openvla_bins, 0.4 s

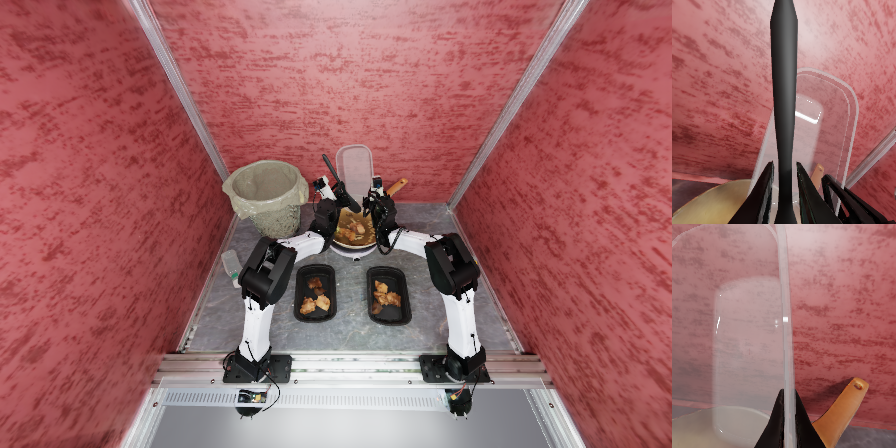R 152 -155 839, -4 -84 54, 99 -10 -8, 2. L 14 -148 786, 21 -85 49, 80 -14 -58, 18. Camera 798, 1 -63 -77

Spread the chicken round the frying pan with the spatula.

127 128 128 128 128 127 0 93 142 79 105 79 152 0
